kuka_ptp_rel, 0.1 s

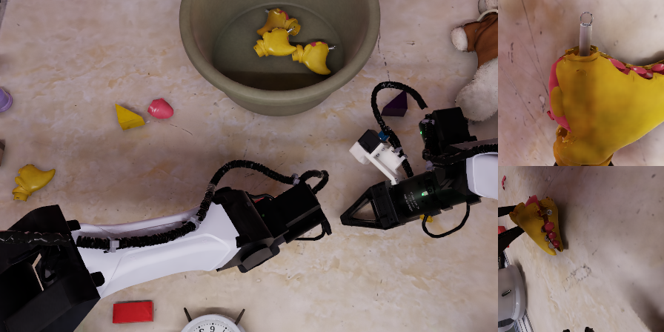R joints 10 103 47 -33 -55 -13, 244 -123 48, -13 80 -58, 33 -52 -79, 10. L joints -59 106 63 -40 -26 2, 236 50 36, 40 12 -91, -77 -48 -41, 21. Camera -7 -1 850, 39 4 -92, 2 -100 -4

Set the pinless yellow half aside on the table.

R: GRIP(10.1)
L: GRIP(0.0)
